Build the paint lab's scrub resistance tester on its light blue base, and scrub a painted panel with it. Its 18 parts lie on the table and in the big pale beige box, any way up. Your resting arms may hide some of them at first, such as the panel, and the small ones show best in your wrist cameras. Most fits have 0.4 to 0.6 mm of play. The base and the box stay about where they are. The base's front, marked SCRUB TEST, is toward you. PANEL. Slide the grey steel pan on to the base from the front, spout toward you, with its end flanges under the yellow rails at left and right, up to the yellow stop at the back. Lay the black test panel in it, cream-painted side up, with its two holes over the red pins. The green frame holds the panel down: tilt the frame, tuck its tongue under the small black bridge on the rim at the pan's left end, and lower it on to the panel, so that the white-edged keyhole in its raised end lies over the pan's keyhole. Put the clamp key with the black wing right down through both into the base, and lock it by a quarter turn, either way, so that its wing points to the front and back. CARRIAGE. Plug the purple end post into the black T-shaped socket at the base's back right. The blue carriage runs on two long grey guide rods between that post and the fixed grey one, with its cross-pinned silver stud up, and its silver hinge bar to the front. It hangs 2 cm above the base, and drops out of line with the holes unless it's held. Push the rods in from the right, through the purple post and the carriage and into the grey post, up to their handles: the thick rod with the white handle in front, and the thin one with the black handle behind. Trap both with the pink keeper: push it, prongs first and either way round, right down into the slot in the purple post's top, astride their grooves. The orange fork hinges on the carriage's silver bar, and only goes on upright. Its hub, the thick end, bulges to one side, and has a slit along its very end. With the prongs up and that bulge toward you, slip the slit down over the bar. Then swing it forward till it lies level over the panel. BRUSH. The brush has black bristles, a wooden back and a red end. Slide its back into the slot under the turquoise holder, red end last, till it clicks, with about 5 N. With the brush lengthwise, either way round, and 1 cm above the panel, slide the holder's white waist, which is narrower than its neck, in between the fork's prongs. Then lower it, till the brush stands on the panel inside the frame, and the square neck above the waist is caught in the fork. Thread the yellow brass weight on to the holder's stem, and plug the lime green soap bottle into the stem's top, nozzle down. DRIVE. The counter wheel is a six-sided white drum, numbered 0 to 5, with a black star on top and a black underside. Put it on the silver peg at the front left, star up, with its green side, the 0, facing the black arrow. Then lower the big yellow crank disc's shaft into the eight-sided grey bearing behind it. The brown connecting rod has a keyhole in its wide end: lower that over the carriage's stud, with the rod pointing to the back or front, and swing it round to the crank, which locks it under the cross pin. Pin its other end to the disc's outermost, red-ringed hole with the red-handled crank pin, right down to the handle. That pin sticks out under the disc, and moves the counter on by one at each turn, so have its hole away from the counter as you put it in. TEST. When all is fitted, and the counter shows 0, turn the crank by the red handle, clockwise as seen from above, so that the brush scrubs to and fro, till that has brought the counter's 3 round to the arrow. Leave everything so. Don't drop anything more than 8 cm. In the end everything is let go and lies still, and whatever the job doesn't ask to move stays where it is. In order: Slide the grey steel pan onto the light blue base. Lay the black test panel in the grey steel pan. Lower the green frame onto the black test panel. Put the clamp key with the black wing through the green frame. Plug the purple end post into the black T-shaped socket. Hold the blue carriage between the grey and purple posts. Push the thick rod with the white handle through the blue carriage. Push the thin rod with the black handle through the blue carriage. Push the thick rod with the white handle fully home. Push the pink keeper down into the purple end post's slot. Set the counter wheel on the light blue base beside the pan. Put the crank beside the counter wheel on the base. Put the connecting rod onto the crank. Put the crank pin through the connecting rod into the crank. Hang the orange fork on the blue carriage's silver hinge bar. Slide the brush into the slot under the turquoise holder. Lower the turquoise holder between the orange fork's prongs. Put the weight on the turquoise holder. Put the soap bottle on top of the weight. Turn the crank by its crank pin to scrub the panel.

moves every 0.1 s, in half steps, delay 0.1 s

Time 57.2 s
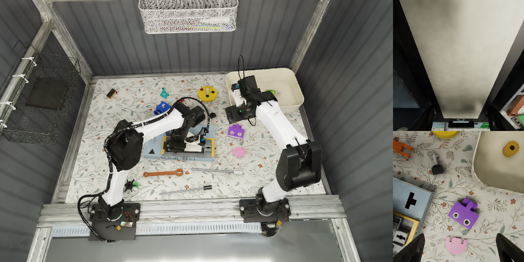C560 R535701384486589543595500530086 L467727362475597500493498400059

L500512500
L501514502
L501514502
L500500500
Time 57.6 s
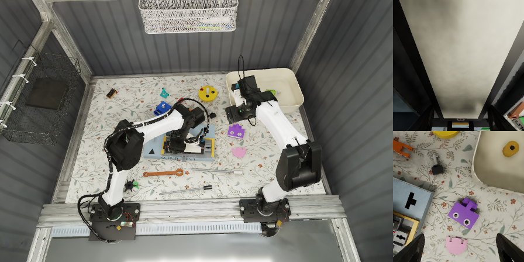C560 R535701384486589543595500530086 L466728362474597500493498400059

hold
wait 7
L500500500500500500514
L500500500500500500507
L500500500500500500506
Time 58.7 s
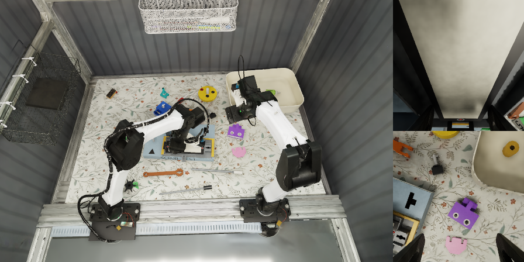C560 R535701384486589543595500530086 L466728362475597500493498400064

hold
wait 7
L502486499
L506474499
L511434499500492500500
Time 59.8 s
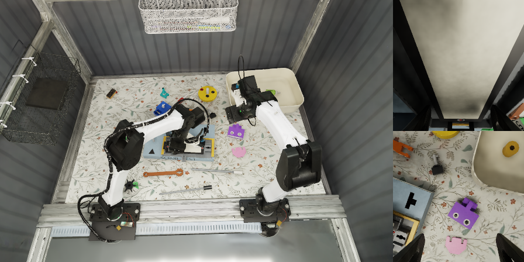C560 R535701384486589543595500530086 L466728362474597500493498400066

L515398499503484496500
L477402499504460491500
L429426490505438488500
L398456484503424485510
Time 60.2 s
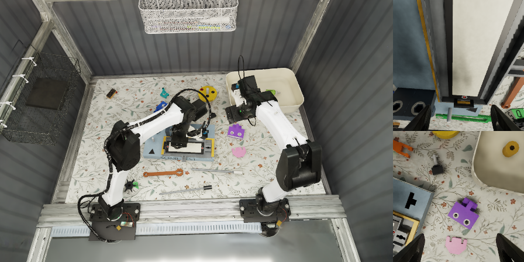C560 R535701384486589543595500530086 L466716363478598500505501400066

L392466494508416482510
L402478498512418480509
L407490500514420479500
L411496502515424481509
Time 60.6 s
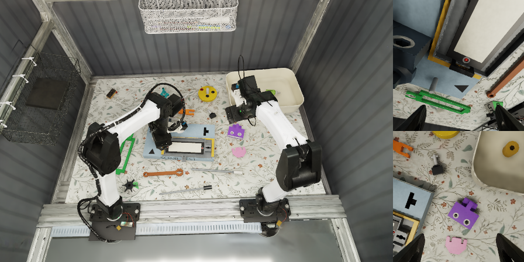C560 R535701384486589543595500530086 L448713361483598494542501409077

L414494509516426480508
L415494516521426480508
L412496518523422479500
L398504518524420481500
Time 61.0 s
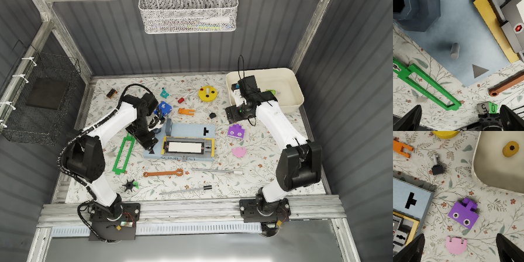C560 R535701384486589543595500530086 L430715360491599493574501433088

L389508521525418482500
L400520512520430487500
L420526507515444490500
L452524503511464492500
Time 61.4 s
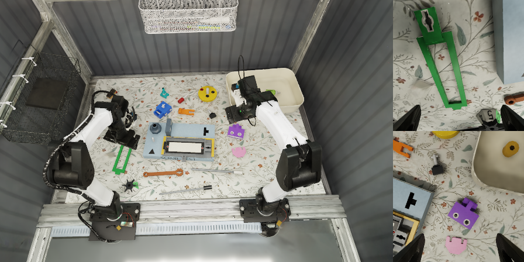C560 R535701384486589543595500530086 L408719359499600496596500473089

L471516504510476493500
L488502511511486494500
L496494514512492496500
L501490515512496498500
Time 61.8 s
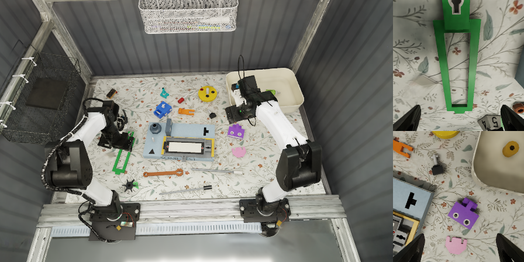C560 R535701384486589543595500530086 L404723358501600496598498481089

L500490513510498497500
L501488511510498497500
L501488511510498497500
L501490511508498498500
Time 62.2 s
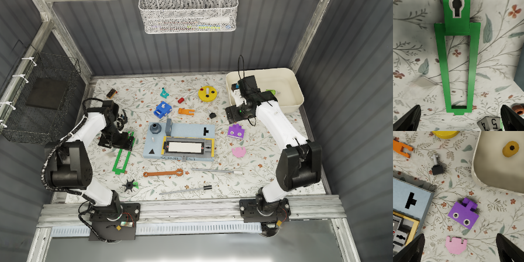C560 R535701384486589543595500530086 L404722358501600497598498482089

L499494507
hold
hold
hold
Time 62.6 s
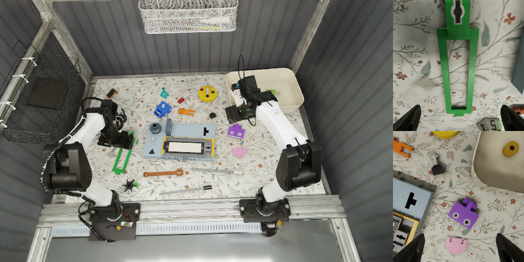C560 R535700384486589543595500530086 L404721359502600500598498482089

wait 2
L498518501
L496536502
L496550500501500502500
L496552500
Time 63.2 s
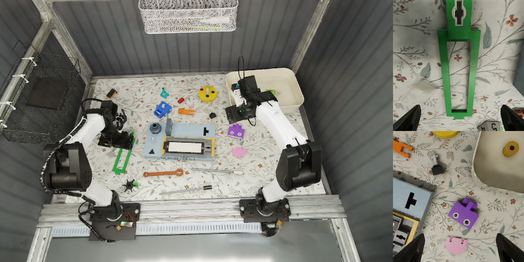C560 R535700384486589543595500530086 L404723359502600501598498483089

L497548504
L497540506
L496528505
L495526503
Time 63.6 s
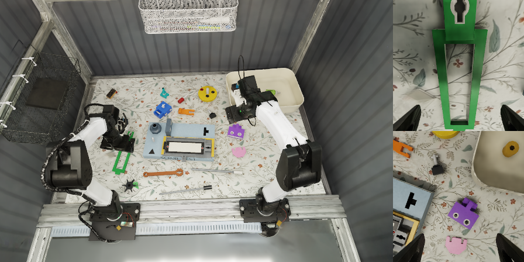C560 R535700384486589543595500530086 L404729359502600502599498483089

L496526500
L498530496
L498532496
L498526496
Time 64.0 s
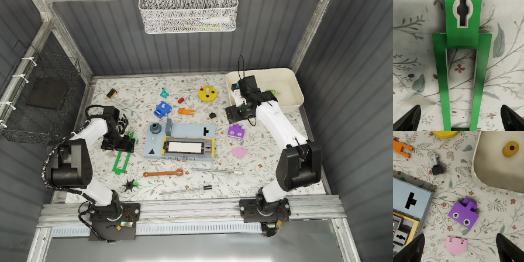C560 R535700384486589543595500530086 L403731360502600503599498483089

L498522496
L498520496
L499518494
L498518492
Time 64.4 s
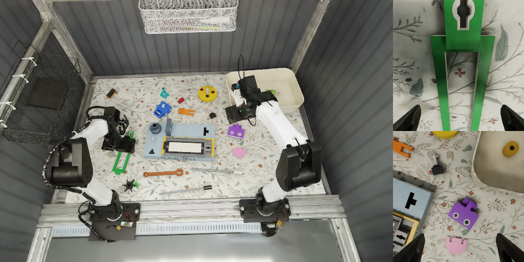C560 R535700384486589543595500530086 L403733360502600503599498483089

L498516492
L498514492
L499514494
L498514492
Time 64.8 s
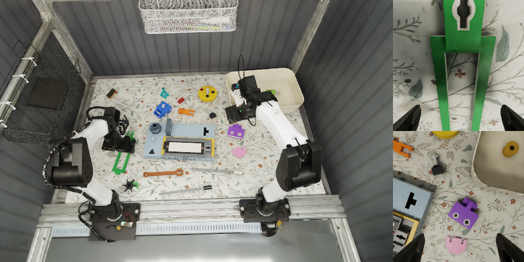C560 R535700384486589543595500530086 L403733360502600503599498483089

L498512492
L497506495
hold
hold
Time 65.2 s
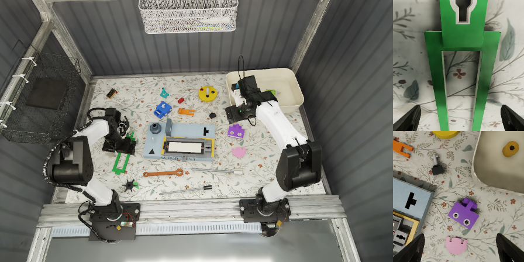C560 R535700384486589543595500530086 L403735359502600501599498483089

L500504500
L500506500
L500508500
L500510500
L500510500
L501510502
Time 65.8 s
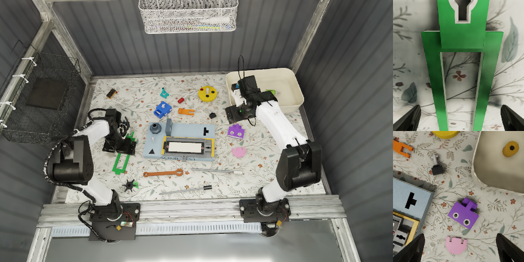C560 R535700384486589543595500530086 L404736359502600501599498483089

L501508502
L501508502
L500504500502500499492
L500500500500500500492
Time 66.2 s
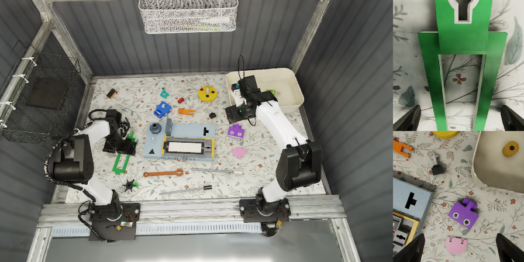C560 R535700384486589543595500530086 L404737359502600501599498483088

hold
hold
hold
L500500500500500500460
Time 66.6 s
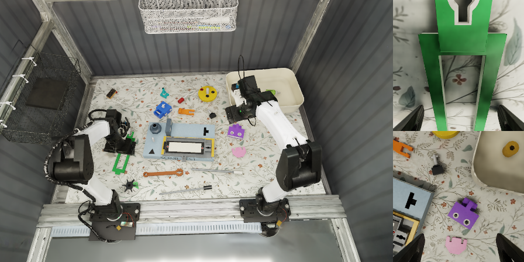C560 R535700384486589543595500530086 L404737359502600501599498483082

L500500500500500500460
L500500500500500500460
L500500500500500500460
L502500499500500500460
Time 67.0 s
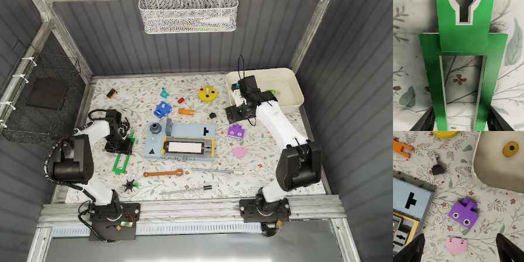C560 R535700384486589543595500530086 L403737359502600501599498483055

L502500499500500500460
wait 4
L500488500
L500476500
L516442487497512499490
L532408476496524497490
L563382473500546496490
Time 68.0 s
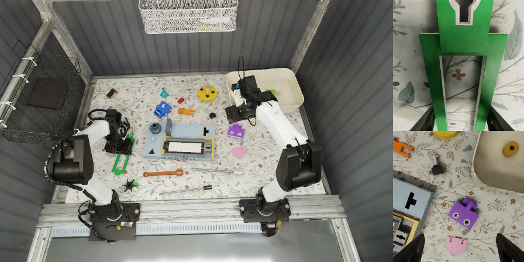C560 R535700384486589543595500530086 L404735358502600499598498481055

L588376469502562495490
L606390466501572493490
L614404467499576494490
L622418478502578492490
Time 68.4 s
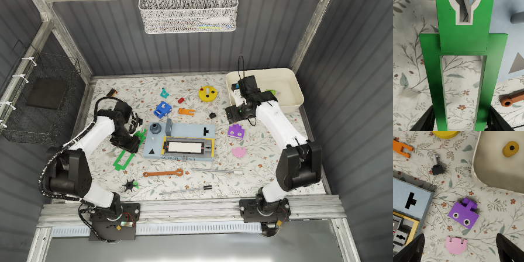C560 R535700384486589543595500530086 L419719356503600501587498451055

L630424492506580490490
L637440502508580489490
L641456509506580490490
L643474512504582491490
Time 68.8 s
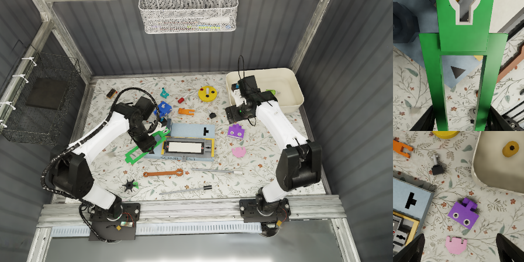C560 R535700384486589543595500530086 L441709355507600502559498419055

L645482518503582489490
L647492526507580487490
L650502531508578485490
L640522534509566486490
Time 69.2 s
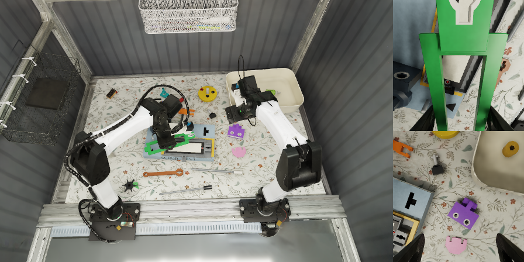C560 R535700384486589543595500530086 L467710358510600500516498401055

L634536539508556485490
L587536526505536488490
L548528513502520490490
L520508503501510493490
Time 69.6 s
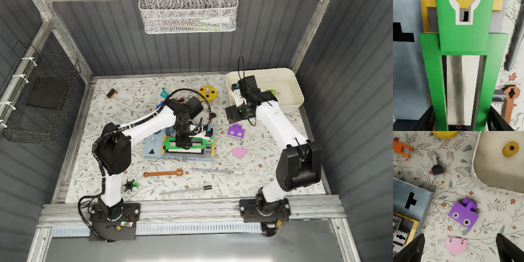C560 R535700384486589543595500530086 L481718361511599498495499400055

L511502499501506493490
L510500497499504494490
L510498497499502494490
L512492501499502494490
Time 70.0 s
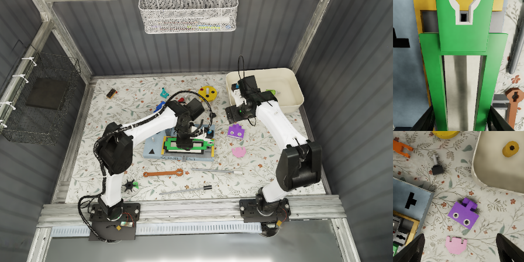C560 R535700384486589543595500530086 L482719361511599498493499400055

L511492499499502494490
L511492499499502494490
L511492499499502494490
L509492500499502494490
L509492500
L507492501
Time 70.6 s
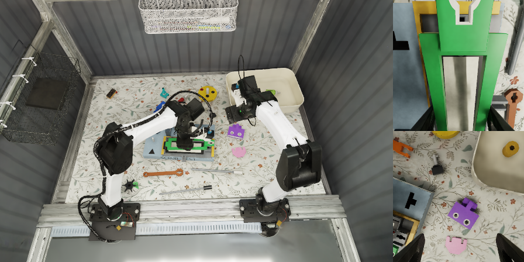C560 R535700384486589543595500530086 L482719361513599497492498400055

L505492504
L505492504
L503494505
L502494504
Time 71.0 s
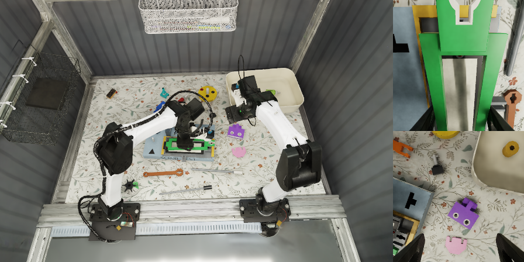C560 R535700384486589543595500530086 L483719361514599497491498400055

L501496502
L501496502
L501496502
hold
hold
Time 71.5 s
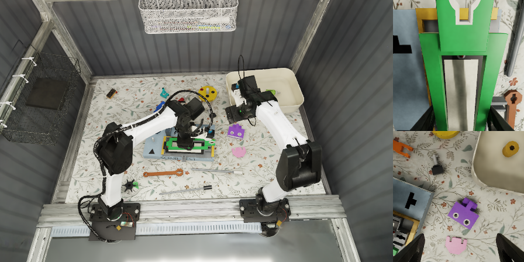C560 R535700384486589543595500530086 L483719361514599497491498400055

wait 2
L497508499
L496516500
L496522500
L491528496
L488530495
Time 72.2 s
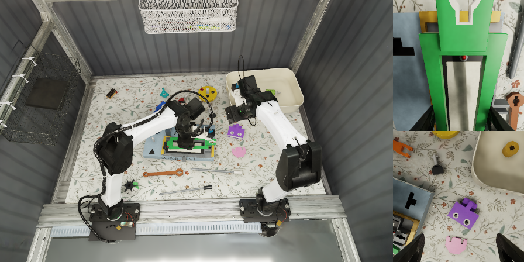C560 R535700384486589543595500530086 L484719362515599498491499400055

L488530495498500505490
L489528497
L489524497
L486524496
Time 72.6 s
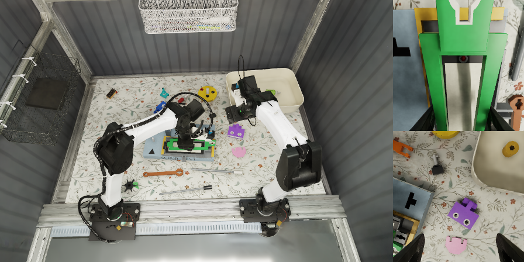C560 R535700384486589543595500530086 L484721361516599498491500400055

L486520496
L486520496
L486520496
L486520496
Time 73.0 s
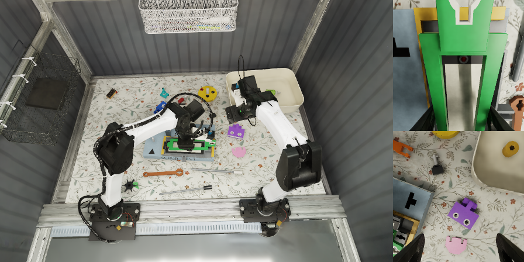C560 R535700384486589543595500530086 L484722361516599498491500400055

L488516495
L490512498
L494508501
L496504502
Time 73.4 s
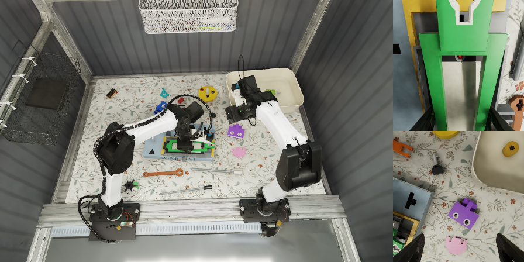C560 R535700384486589543595500530086 L482724361514599497491499400055

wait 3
L502504499
L502504499
L502504499
L502504499
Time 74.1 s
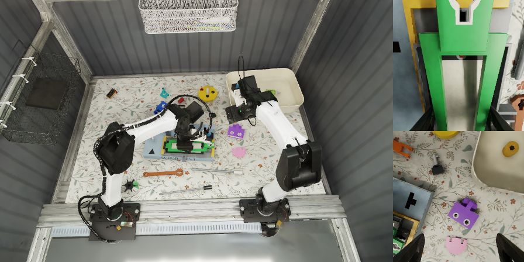C560 R535700384486589543595500530086 L482724361513599498491499400055

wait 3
L495500498
L488500499
L484500500
L478500501
L500500500
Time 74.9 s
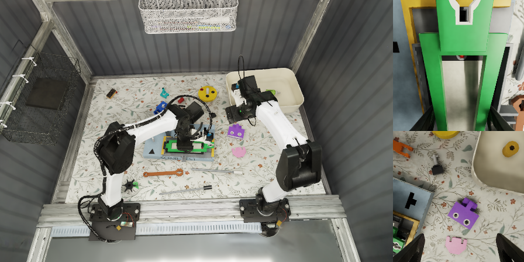C560 R535700384486589543595500530086 L482724361513599498491499400055

L500500500
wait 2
L504500500
L509502500
L507502501
L507502501
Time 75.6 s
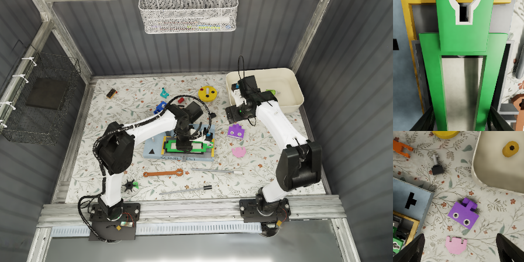C560 R535700384486589543595500530086 L481724361513599498491499400055

L505500502
L505502502
L505500502
L505502502
L505500502
L504500503
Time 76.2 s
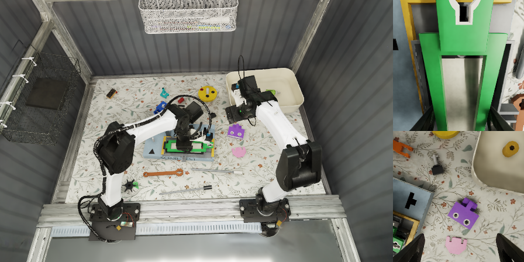C560 R535700384486589543595500530086 L481725361513599497492498400055

L504500503
L504500503
L504500503
L504500503
L496500502
L491500500
L488498499
L484498495
L478498496
L475498495
L475500495
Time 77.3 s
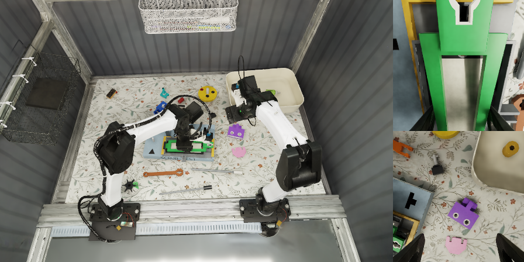C560 R535700384486589543595500530086 L481724361513599498492499400055

L478500496
L478502498
L478502496
L478502496
L478502496
L478502496
L478502496
L482502496
L489502497
L495502498
L502502499
L508502498
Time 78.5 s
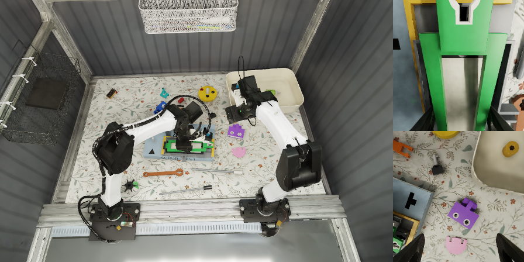C560 R535700384486589543595500530086 L481724361514599498492499400055

L509502500
L504502500
hold
hold
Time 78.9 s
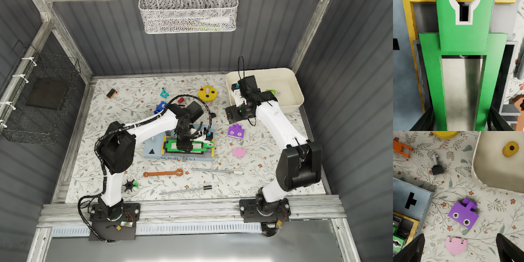C560 R535700384486589543595500530086 L481725361512599497492498400055

hold
L496500497
L490500498
L487500498
L482500496
L479500495
L477500494
L477502494
L477502494
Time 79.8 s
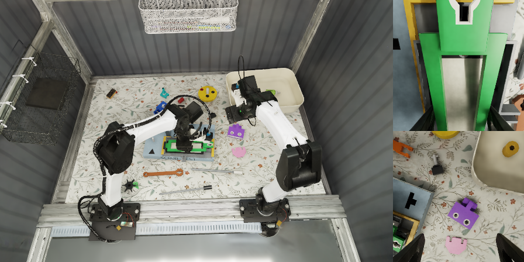C560 R535700384486589543595500530086 L481724361513599498492499400055

L477502494
L477502494
L477504494
L477504494
L477504494
L477502494
L484504495
L489504497
L495504496
L501504497498500501490
L508504498
L508504498
L504504500
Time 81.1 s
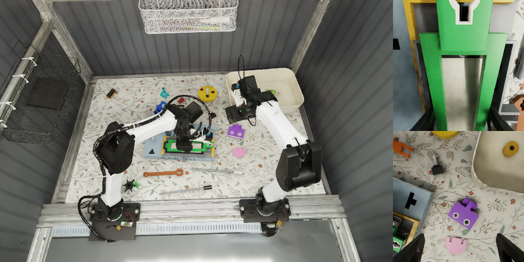C560 R535700384486589543595500530086 L481725361513599498492499400055

L503502501
L504502500
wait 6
L497502499
L491502500
L488502499
L483502498
L479502495
L477502494
L477502494
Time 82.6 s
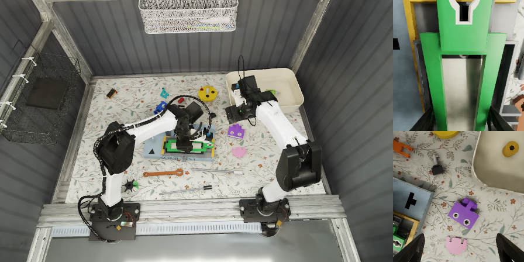C560 R535700384486589543595500530086 L481725361513599498492500400055

L477502494
L477504494
L477504494
L477502494
L477502494
L477502494
L477502494
L484504495497502499490
L488504495
L495504496
L500504496
L507504496496502497490
L507504496
L504504498
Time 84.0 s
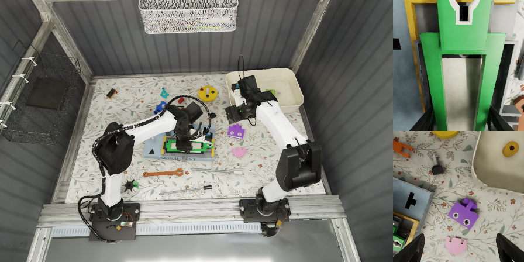C560 R535700384486589543595500530086 L481725361514599499492500400055

L504502500
L504502500
L504502500
L504502500
L503502501
L504502500
L504502500
L499502498
L493502499
L488502499
L485502497
L481502494497502495490
L475504495497502495490
L477502494
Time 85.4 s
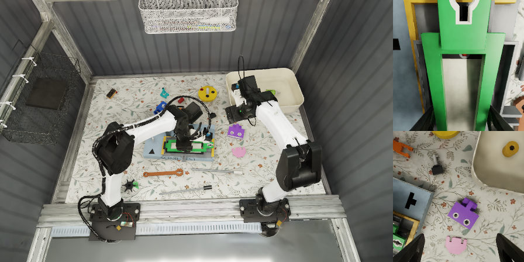C560 R535700384486589543595500530086 L481725361515599499492500400055

L477502494
L477504494
L477504494
L477504494
L477504494
L477504494
L477504494
L483502493
L487500493496504500490
L493496495
L499494494496504497490
L503492494496504497490
L506492494495504496490
L506492494495502496490
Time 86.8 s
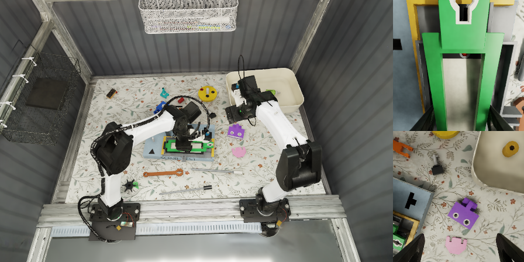C560 R535700384486589543595500530086 L481725362517599498493500400055

L504490495495502496490
L504490495495502496490
L503490496495502496490
L503490496
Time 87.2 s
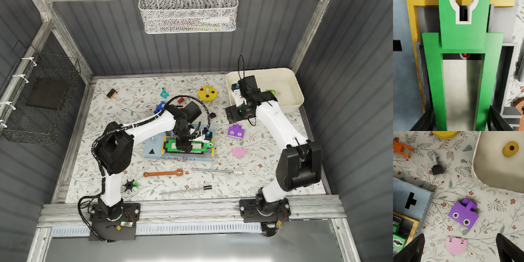C560 R535700384486589543595500530086 L482725362517599498493499400055

L502490495
L502492495
L497492495
L496494497
